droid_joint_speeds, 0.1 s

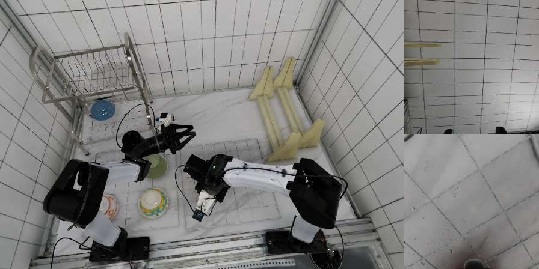R joints 60 100 66 -49 -2 -91, 166 -10 58, 5 13 -99, 47 87 14, 14. L joints -20 96 36 74 54 -105, 319 41 248, 25 -96 15, 2 16 99, 30. Camera -100 0 864, 55 0 -83, -4 -100 -3

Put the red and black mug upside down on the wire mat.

[0.01, 0.05, 0.02, -0.09, 0.00, 0.02, 1.00, 0.00, 0.00, 0.00, 0.00, 0.00, 0.00, 0.68]
